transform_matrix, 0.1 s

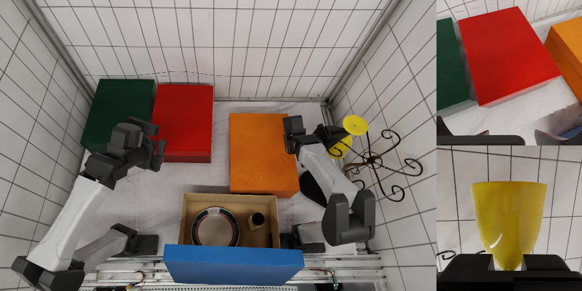R 305 -435 298, 18 -98 -8, 98 18 -2, 6. L 251 203 224, 63 -26 -74, -38 -93 0, 66. Camera -87 -1 959, 46 -2 -89, -1 -100 1
right matrix: -0.032 0.984 0.178 0.305 0.071 0.180 -0.981 -0.435 -0.997 -0.019 -0.075 0.298; gripper: 0.006
left matrix: 0.683 -0.376 0.627 0.251 -0.275 -0.927 -0.256 0.203 0.677 0.003 -0.736 0.224; gripper: 0.066

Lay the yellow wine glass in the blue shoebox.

right matrix: -0.009 0.993 0.122 0.308 0.053 0.122 -0.991 -0.447 -0.999 -0.003 -0.054 0.308; gripper: 0.000
left matrix: 0.683 -0.374 0.628 0.251 -0.275 -0.927 -0.254 0.203 0.677 0.001 -0.736 0.224
